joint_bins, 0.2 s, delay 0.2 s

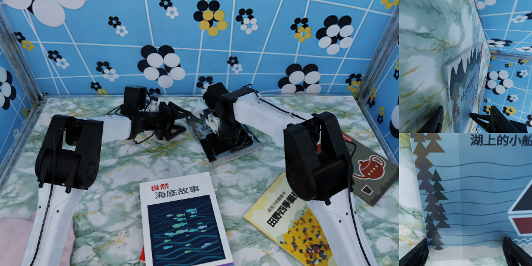R joints 28 142 121 -58 4 2, 470 -70 17, 20 2 -98, 42 -91 6, 88. L joints -12 150 110 7 47 -65, 586 48 35, 38 -84 -39, 19 -35 92, 58. Camera -101 12 716, 68 -1 -73, -1 -100 0

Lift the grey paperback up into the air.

128 129 130 127 128 128 216 128 128 127 129 128 128 162
